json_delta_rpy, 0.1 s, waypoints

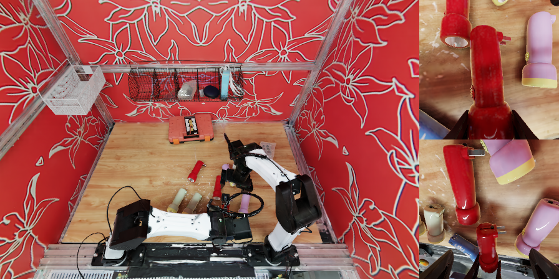R 240 -155 104, -15 25 -96, -17 -96 -22, 91. L 122 -119 60, 50 -14 -86, -16 -98 7, 46. Camera -127 -66 882, 64 1 -77, 0 -100 -1

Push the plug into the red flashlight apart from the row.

{"right": {"position": {"x": -0.3, "y": 0.5, "z": -0.2}, "rotation": {"roll": 0.2, "pitch": 0.0, "yaw": -0.9}, "grip": 0.98}, "left": {"position": {"x": 4.2, "y": -6.7, "z": 27.9}, "rotation": {"roll": -3.0, "pitch": -0.5, "yaw": -0.5}, "grip": 0.30}}
